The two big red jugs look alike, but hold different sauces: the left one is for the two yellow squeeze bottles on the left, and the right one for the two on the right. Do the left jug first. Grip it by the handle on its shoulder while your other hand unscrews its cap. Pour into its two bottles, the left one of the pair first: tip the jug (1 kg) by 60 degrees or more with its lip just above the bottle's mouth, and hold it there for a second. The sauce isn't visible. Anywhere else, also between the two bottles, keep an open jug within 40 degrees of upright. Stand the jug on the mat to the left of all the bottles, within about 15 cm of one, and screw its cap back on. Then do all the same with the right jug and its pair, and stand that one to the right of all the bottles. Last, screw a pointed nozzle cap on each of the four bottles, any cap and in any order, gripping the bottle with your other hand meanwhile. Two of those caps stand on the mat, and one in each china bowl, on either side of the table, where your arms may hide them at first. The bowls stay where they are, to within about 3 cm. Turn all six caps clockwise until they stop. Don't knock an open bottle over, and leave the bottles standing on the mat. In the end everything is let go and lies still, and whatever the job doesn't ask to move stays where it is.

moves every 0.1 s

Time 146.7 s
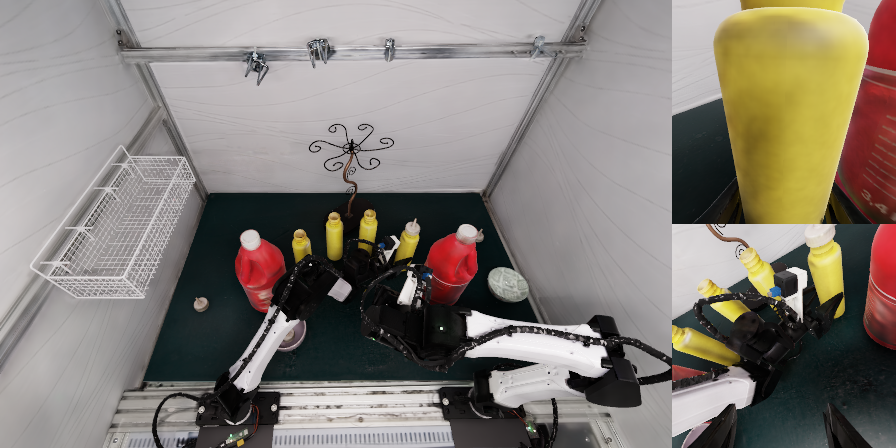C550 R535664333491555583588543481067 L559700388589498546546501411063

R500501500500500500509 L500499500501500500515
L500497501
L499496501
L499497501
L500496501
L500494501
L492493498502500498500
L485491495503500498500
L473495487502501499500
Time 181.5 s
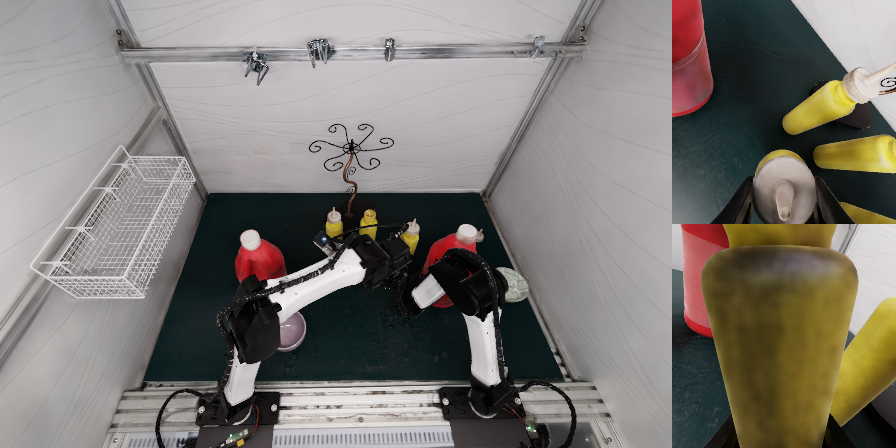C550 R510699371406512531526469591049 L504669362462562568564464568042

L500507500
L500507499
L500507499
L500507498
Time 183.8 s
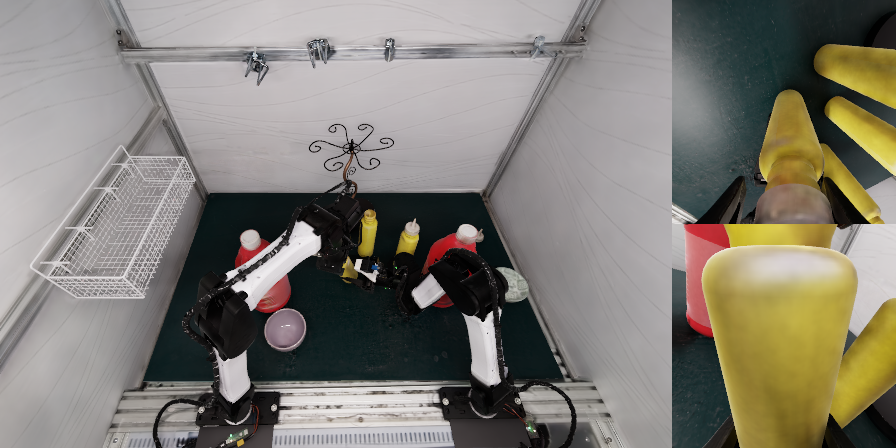C550 R509699370405512530526469592049 L504674362512595528526470592055

L498478498499496488500
L499478498503498492500
L500478498504498495500
L499478498505499496500
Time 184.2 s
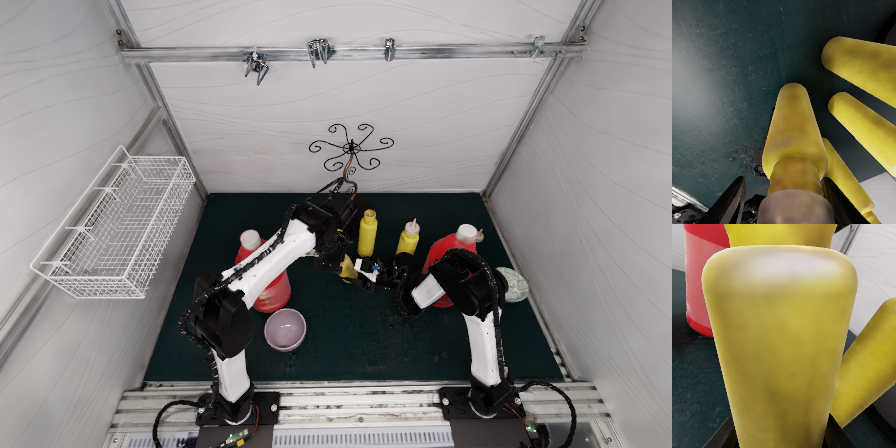C550 R509699370405512530526470592049 L504674362518596524523472593055

L499478499506499497500
L498478499506499497500
L498478499506498498500
L498480500505498498500
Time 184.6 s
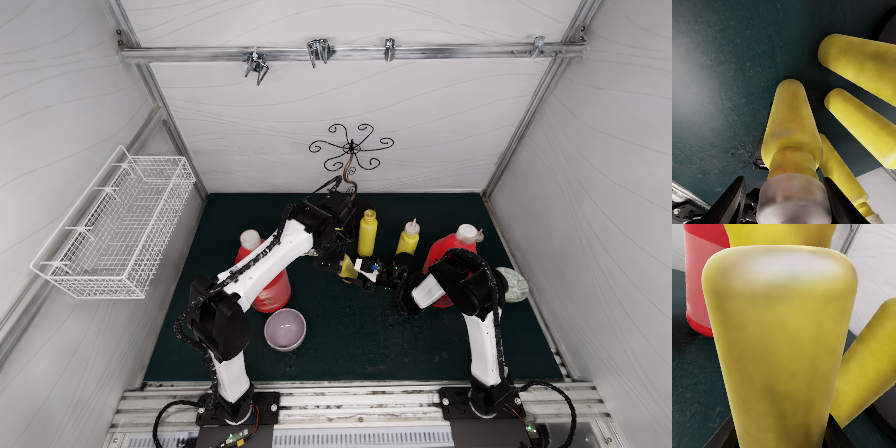C550 R509699370405512530526470592049 L504671361520595526522470593055

L498487501504499499500
L499493502
L500497502
L500497501
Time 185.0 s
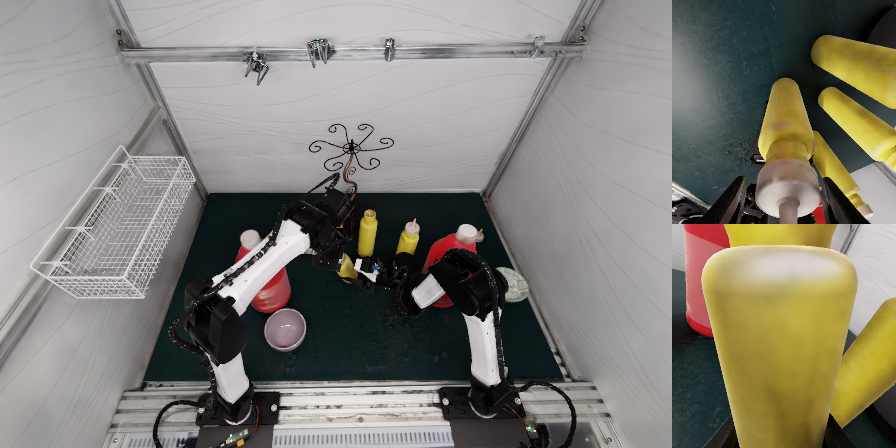C550 R509699370405512530526470592049 L504669362520594529521467592055

L500498501
hold
hold
hold
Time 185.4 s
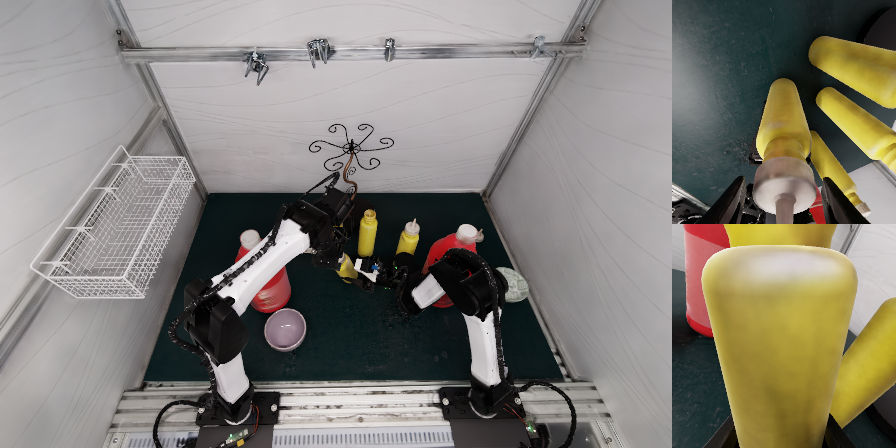C550 R509699370405512530526470592049 L504668362520594529521467592055

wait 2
L500501500500500500495
L500501500500500500495
L500501500500500500495
L500501500500500500495
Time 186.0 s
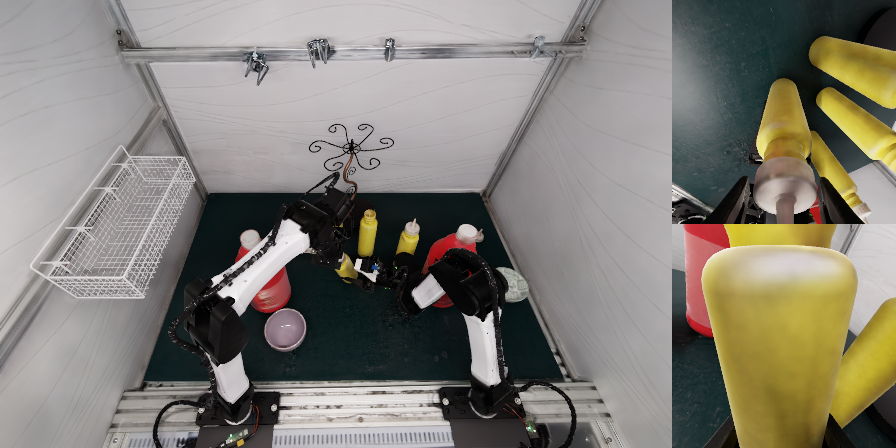C550 R509699370405512530526470592049 L504668362520594529521467592049

L500501500500500500495
L500501500500500500495
L500501500500500500495
L500501500500500500495
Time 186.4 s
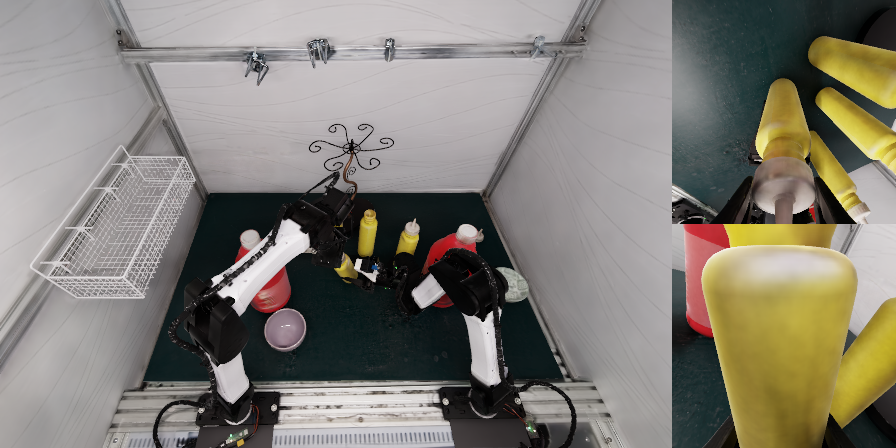C550 R509699370405512530526470592049 L504668362520594529521467592042

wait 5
L501501500500502501500
L501501500501503501500
L501504501503515505500
L501508502506527509500
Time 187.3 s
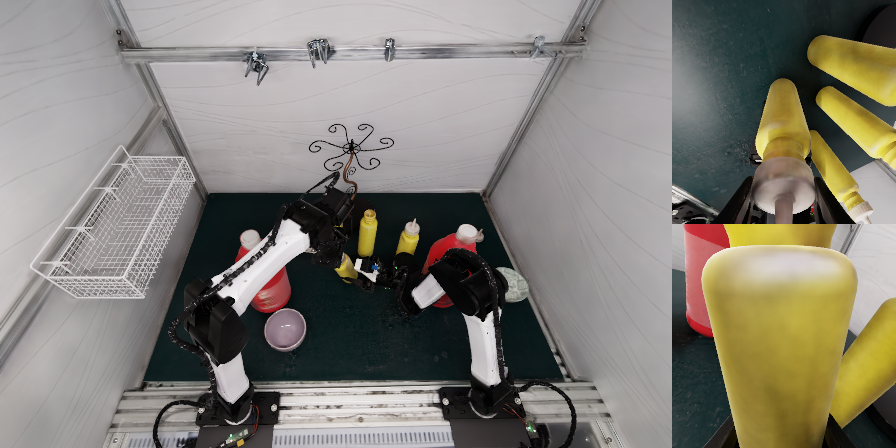C550 R509699370405512530526469592049 L504668362520593530526466590042

L501508502510548515500
L501507501514564520500
L501507501515572524500
L501507500516576525500
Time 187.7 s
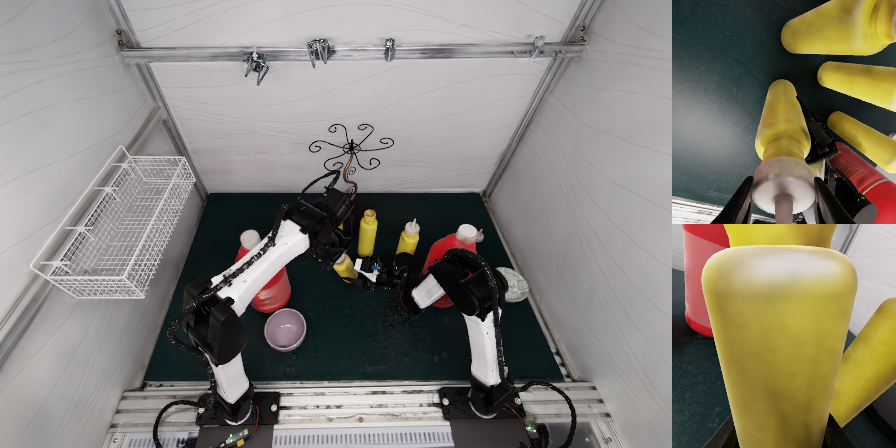C550 R510699371406512531526469592049 L504668362521593531573464558042

L501507500516577525500
L500507501516577525500
L500507500516577526500
L500507500516577526500
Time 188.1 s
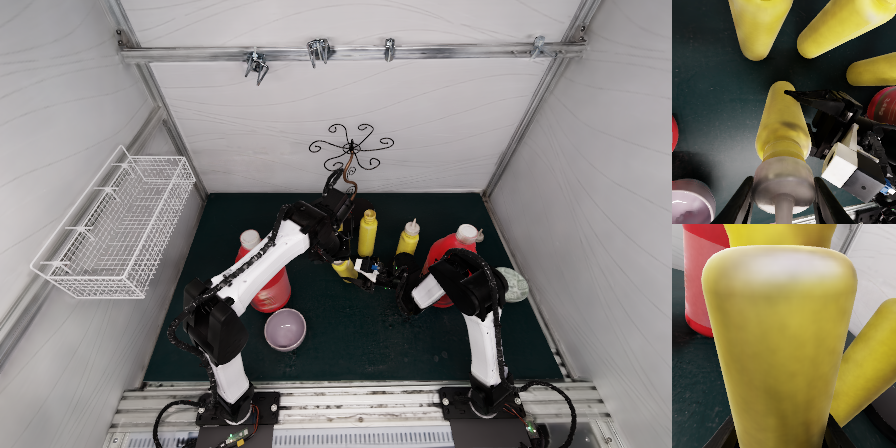C550 R510699371406512531526469591049 L504668362523592531597480489042

L501507499516577526500
L500507500516577526500
L500507500517577526500
R501503500497501499500 L499506501517577525500
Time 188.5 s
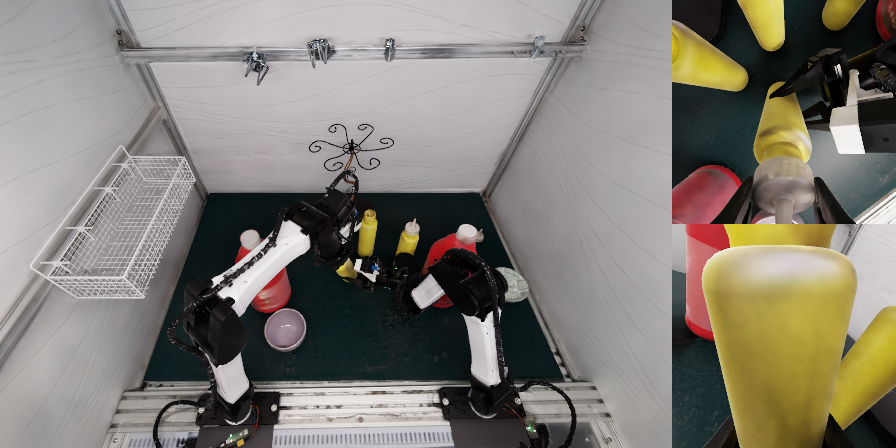C550 R509698370405510530526468591049 L505669362524593530567507426042

R502504500497501498500 L500505501517577525500
R501503500497501499500 L500504500517577525500
R501503500 L500503500517578525500
R501502500 L500502500517578525500
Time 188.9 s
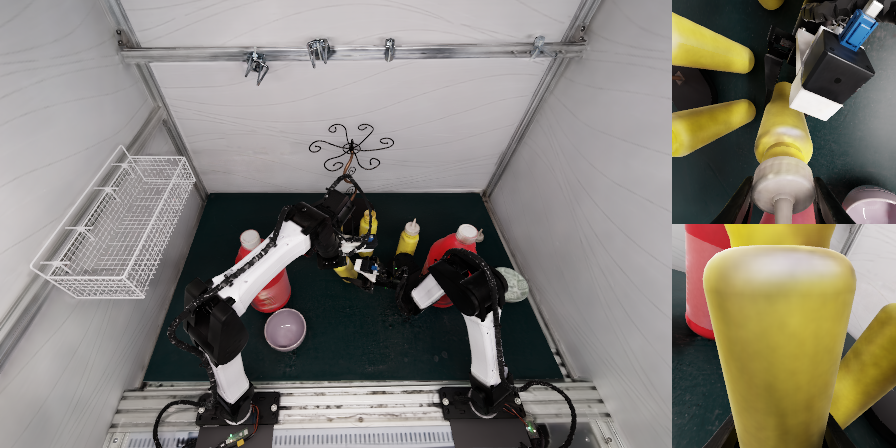C550 R509699370405511531526468591050 L504669362524593528499529404042

R501502500 L500502500517577525500
R501502499 L500501500517576524500
R501502499 L500501499514569522500
R501502499 L500501499512563520500
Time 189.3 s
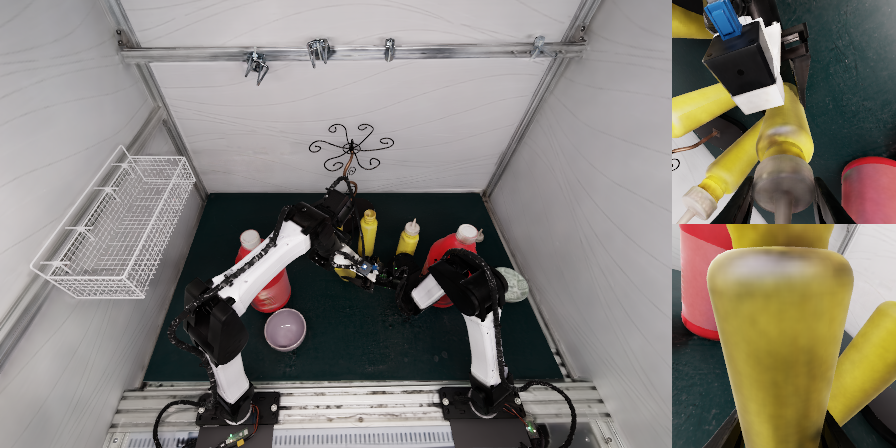C550 R509699371406511532527468591049 L504669362522593528438536430042

R500502498 L501501498509546515500
R500502498 L501501499505532510500
L502500499503520506500
L502500499501513503500
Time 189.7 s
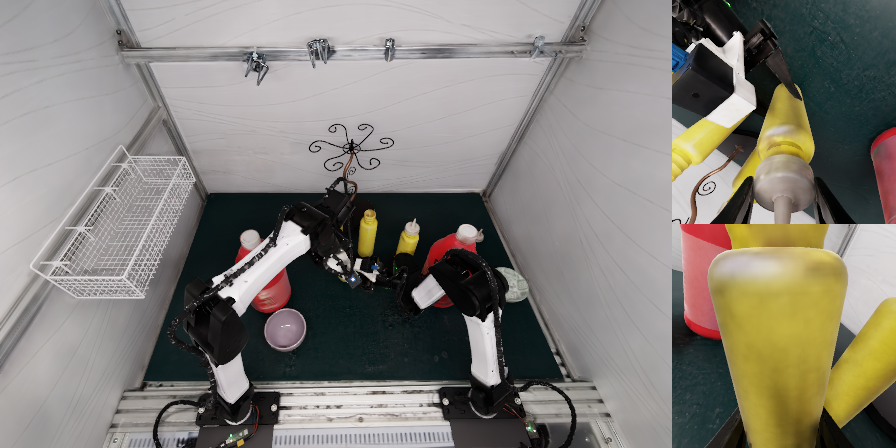C550 R509699370406512531527470592047 L503669362521594528419532452042

L503500499500509502500
L503500499500507501500
L503500499500505500500
L503500500499504500500
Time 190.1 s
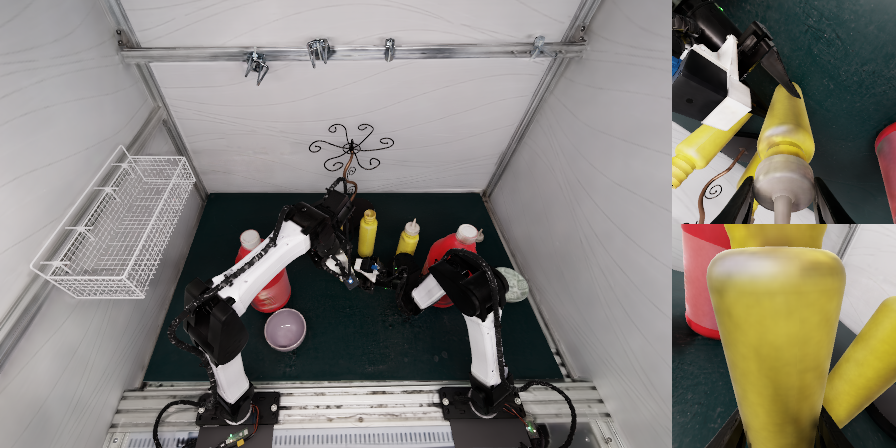C550 R509699370406512531526470592047 L503669362520594528415531457042

L503500500
L503500500
L502500499
L502500499
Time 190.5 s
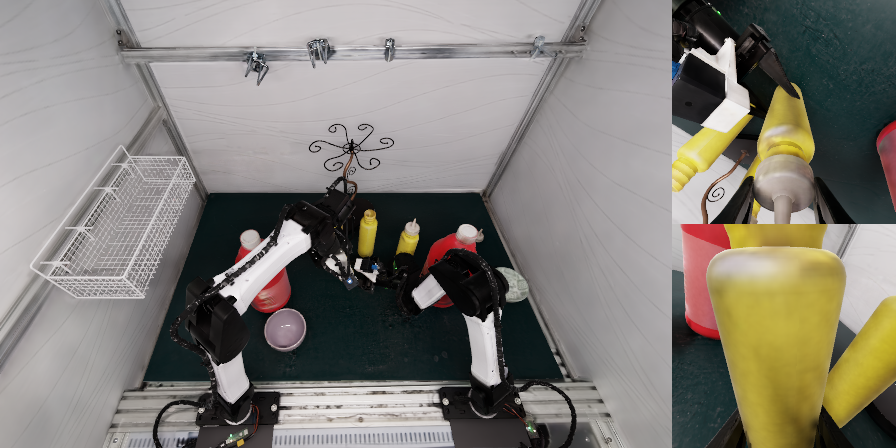C550 R510699370406512531527471592047 L504669362520594527414530459042

L502500500
L502500500
hold
R499499500502499500517 L502500500500499499495
R498498501502499500517 L502500500500499499505
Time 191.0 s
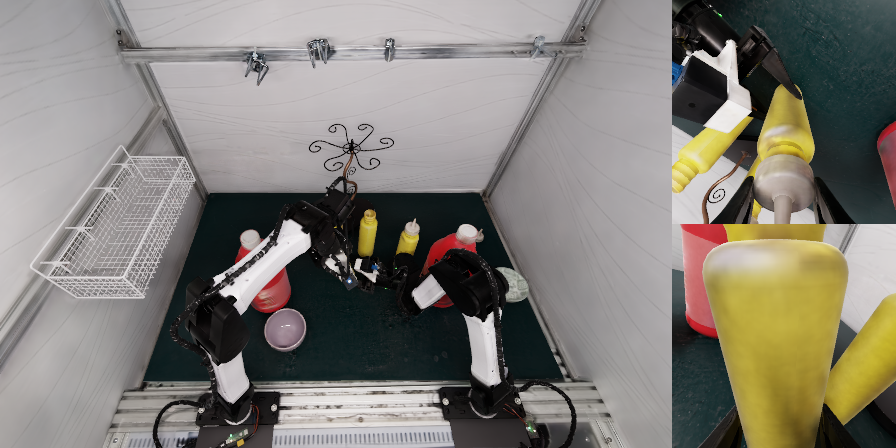C550 R510700370406513531526471592058 L504669362521594526414531459042

R495496501503499502511
R491492502505498504500 L499500502
R489491503506498504500 L498500503
R489491505506498505500 L498500503
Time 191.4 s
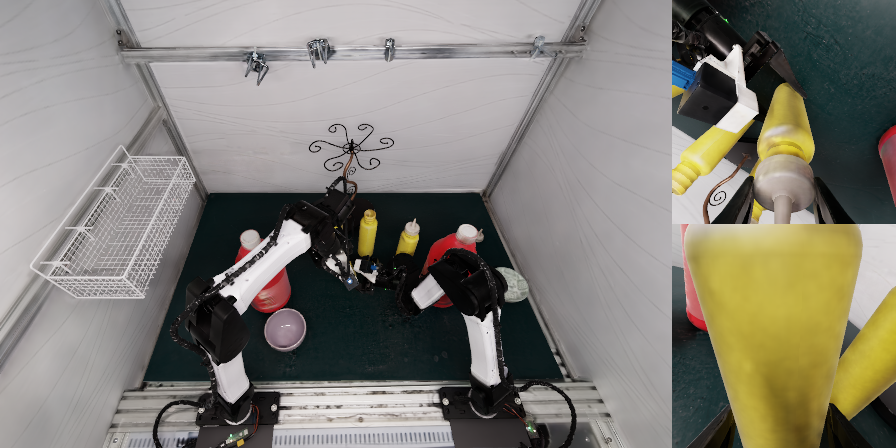C550 R510701370406514531526472592064 L504669361522594525414531459042

R490489504506498505500 L498500503
R492488504506499505500 L498500503
R493487503506499505500 L499500502
R493487503506499505500
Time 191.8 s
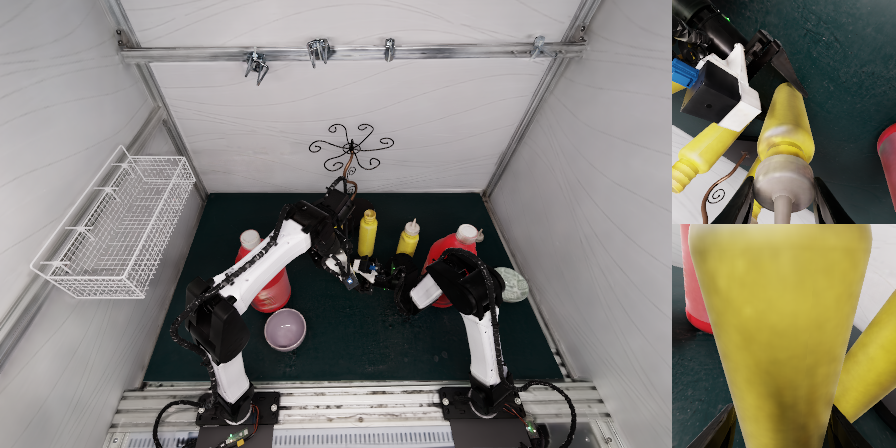C550 R509701371406514530526471592064 L504669362521594526415531458042

R493487503506499505500
R495489503505499504500
R497491502503499503500
R499494501
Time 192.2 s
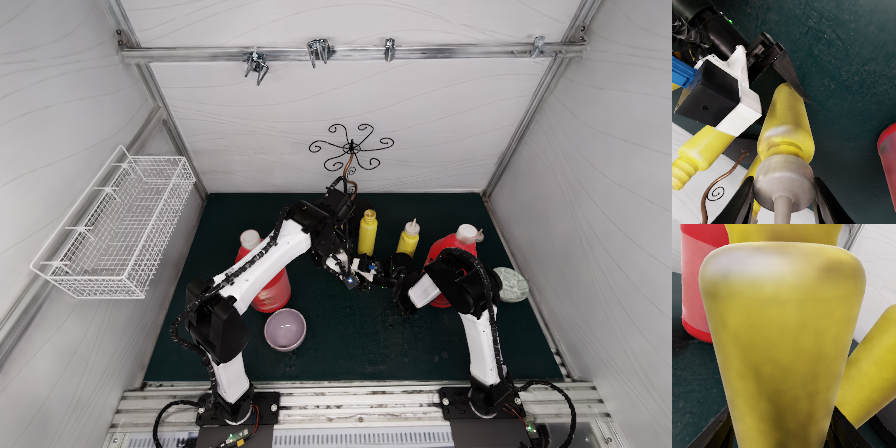C550 R507699371405509530526468591064 L504669362521594527415531458042

R499498500
hold
hold
hold
hold
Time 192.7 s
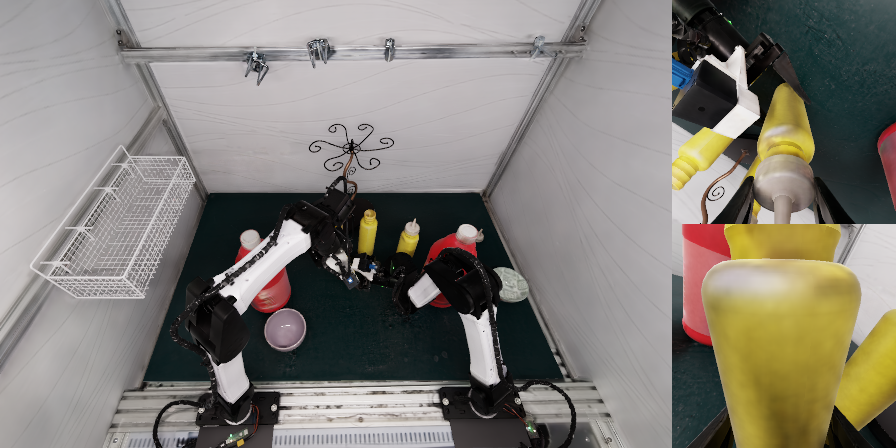C550 R507698371405508530526468591064 L504669362521594527415531458042

R500501500500501499480
R500501500500501499480
R501502500500501499489
R501501500500501499495
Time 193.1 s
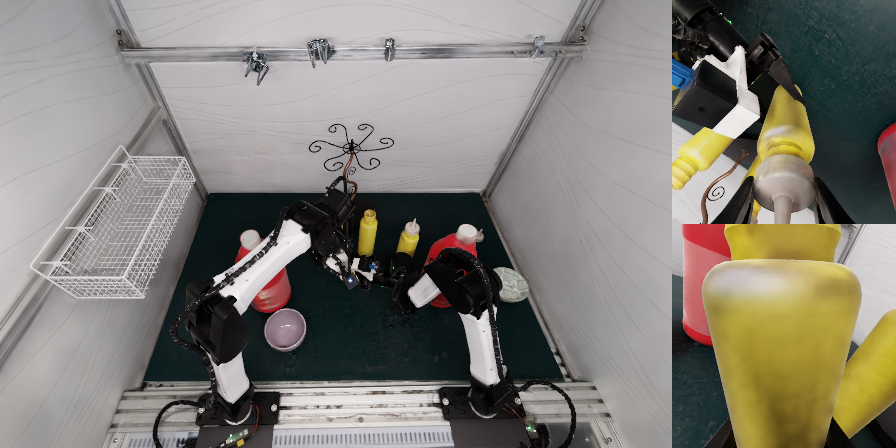C550 R507698371405508530526468591049 L504669362521594527415531458042

hold
hold
R500501499500500499506
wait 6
L499500499499500500514
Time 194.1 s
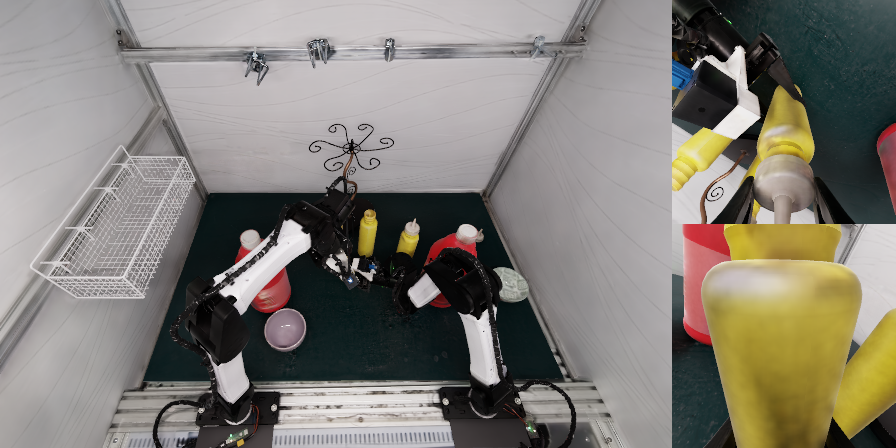C550 R507698371405509529525468591049 L504669362521594527415531457044

L498501498499500500514
L496495493498500501509
L494489489497501502500
R501502500 L492476484497500501500
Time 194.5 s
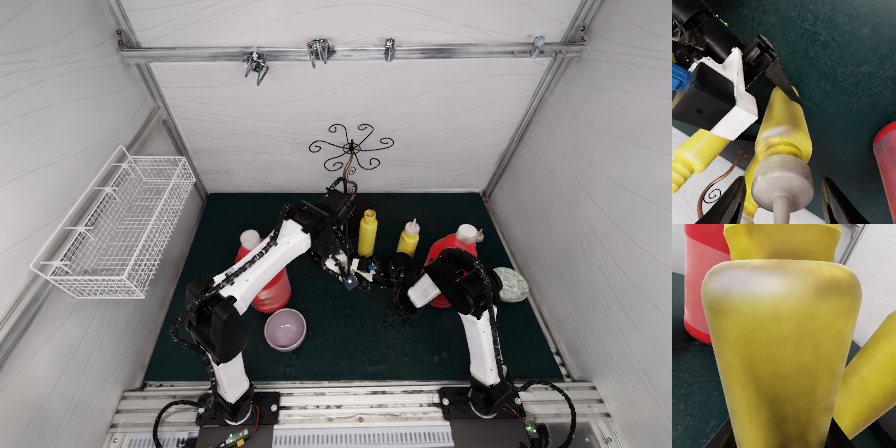C550 R507698371405509529525467591049 L503669361520595525415529457054

R502503500497500500500 L492464483497499500500
R502495501 L493450483500493492500
R502486501497501500500 L493442482501487485500
R498482504496503502500 L493456483502480475500
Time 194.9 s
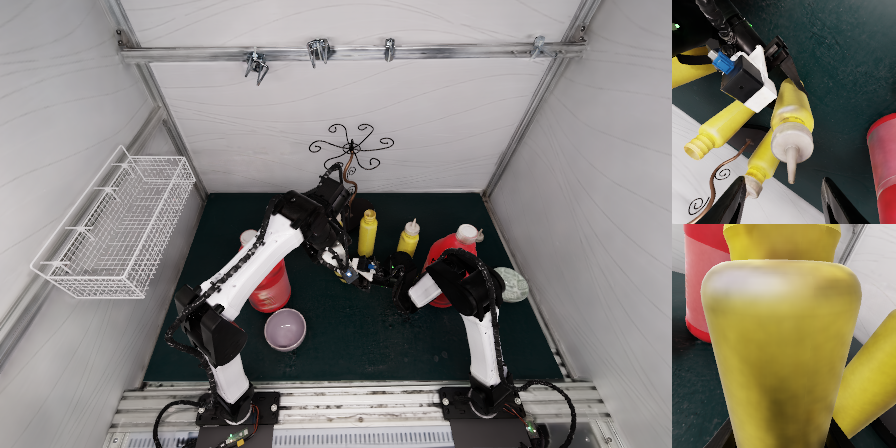C550 R507698371405511529525469592049 L502656358526592529420537453054

R494479508497505504500 L495468487504475468500
R481479513495507508500 L494486489503473464500
R471479518493509510500 L498495495503472463500
R462477522493510513500 L502497500503473460500
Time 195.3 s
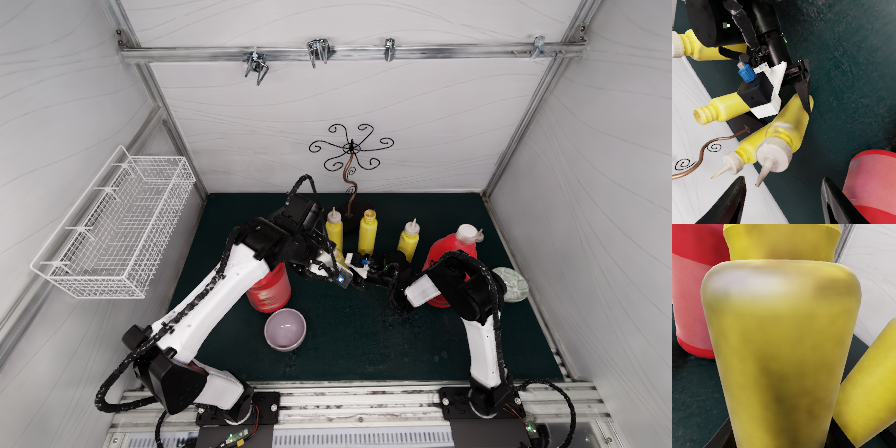C550 R503696372406512533529475592049 L497655352540584537444554438054

R461484524491511513500 L503495502503474458500
R462496523488511512500 L501493501504475456500
R464499523488511511500 L500491500504476455500
R463498523489511512500 L499493498503479458500
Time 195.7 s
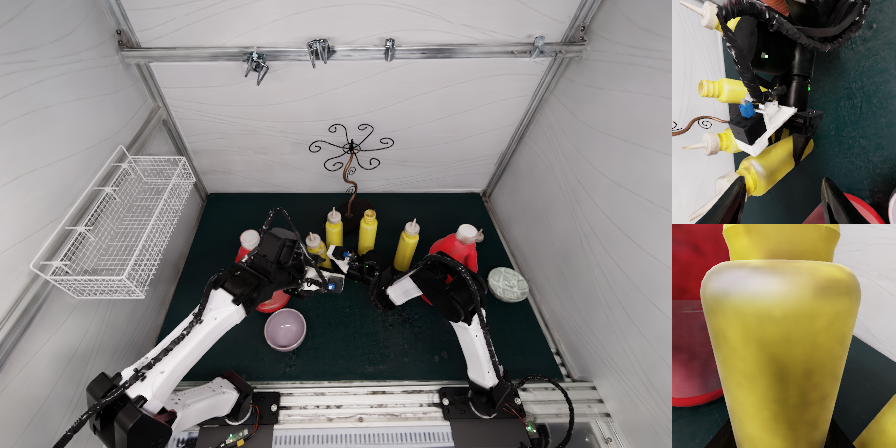C550 R488694376409507541540487591049 L493663347557565550487567427054

R464496522490510512500 L498494498503482462500
R468497519492509512500 L498495500503488472500
R473498516493507511500 L498496500502492481500
R481499513496505509500 L501490504503495488500
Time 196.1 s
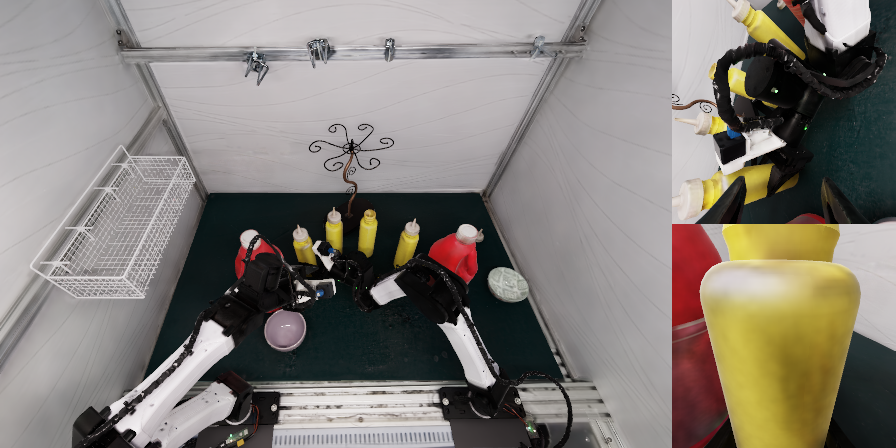C550 R478695379411505546546496589049 L491667344563553557511567426054

R487498511499503508500 L502488505503497492500
R493506509500502507500 L502488505503498494500
R495513507501501506500 L502489504503499495500
R496509505501501506500 L501490503503499496500
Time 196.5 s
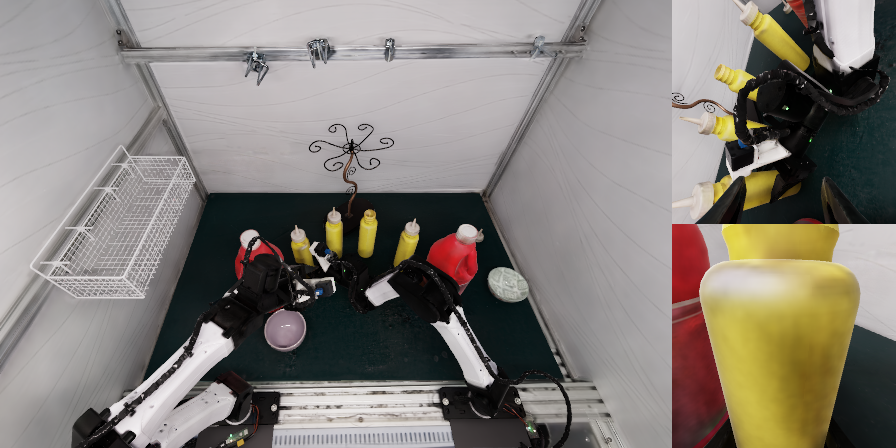C550 R476699381412505548548499588049 L492666344564550558515566427054

R497501504502500506500 L501491503503499496500
R498501503501500505500 L500493503502499497500
R498501503501500505500 L500495502
R498501503501500504500 L500498501
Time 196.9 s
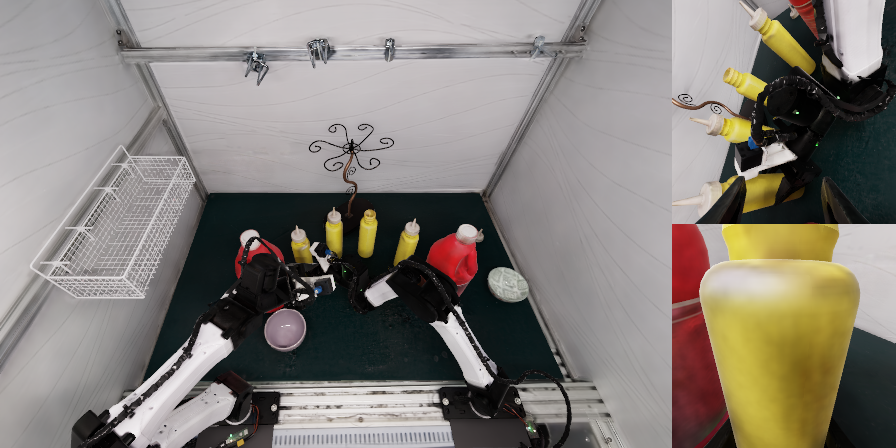C550 R475699381412503548548499588049 L492664345565547560517567428054

R498501503501500504500
R498501503500500503500
R499501502
hold
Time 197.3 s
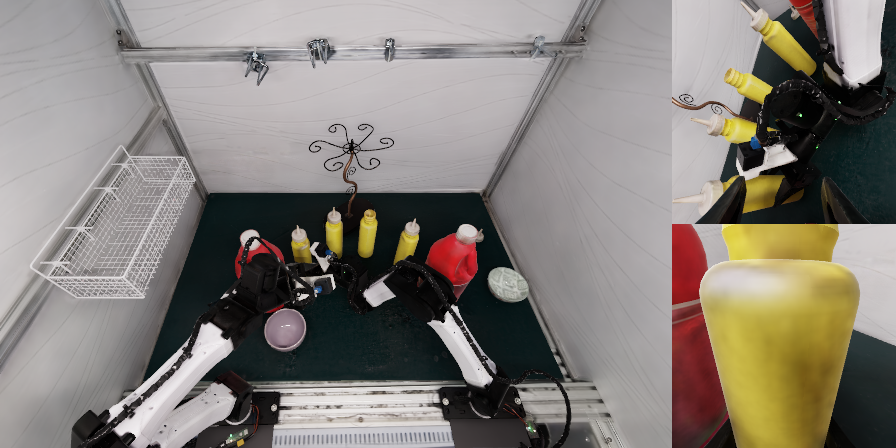C550 R475699382412500548548500588049 L492664345565547560518567428054

hold
hold
R500501500500500500524 L500500500500500500517
R500501500500500500524 L500500500500500500517
